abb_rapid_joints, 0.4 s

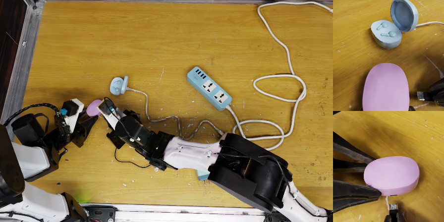R joints 65 139 84 28 9 11, 285 247 23, 51 72 -46, 78 -62 -10, 8. L joints 28 101 15 41 55 39, 297 306 20, 73 -54 -42, -58 -81 1, 37. Camera 49 59 793, 33 2 -95, 3 -100 -1
T_ROB_R: MoveAbsJ [64.6,138.5,83.9,27.6,9.3,11.1], vmax, fine, tool0;
T_ROB_R: g_MoveTo 7.6;
T_ROB_L: MoveAbsJ [27.8,100.9,14.8,40.9,54.8,39.1], vmax, fine, tool0;
T_ROB_L: g_MoveTo 37.0;

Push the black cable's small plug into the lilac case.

T_ROB_R: MoveAbsJ [64.5,139.3,84.7,27.4,9.5,11.4], vmax, fine, tool0;
T_ROB_R: g_MoveTo 0.9;
T_ROB_L: MoveAbsJ [27.8,100.9,14.8,40.9,54.7,39.1], vmax, fine, tool0;
T_ROB_L: g_MoveTo 30.3;
